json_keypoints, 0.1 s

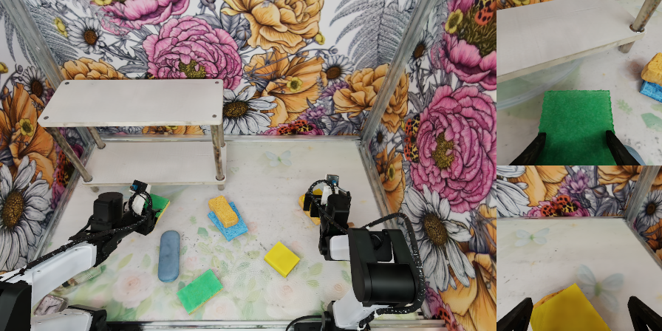R 396 -332 102, 94 -11 -33, -10 -99 4, 94. L 334 215 102, 75 -31 -58, -38 -93 2, 53. Camera -139 -68 880, 64 -2 -77, -1 -100 1
{"right": {"points": [284.0, -318.4, 142.0, 402.3, -275.0, 99.6, 390.4, -388.5, 103.9]}, "left": {"points": [244.1, 253.1, 172.6, 320.1, 181.5, 103.1, 347.5, 249.1, 101.7]}}

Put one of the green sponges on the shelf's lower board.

{"right": {"points": [284.1, -318.4, 142.0, 402.3, -275.0, 99.7, 390.4, -388.5, 104.0]}, "left": {"points": [277.0, 267.3, 184.4, 362.1, 203.5, 120.6, 383.5, 262.7, 120.9]}}
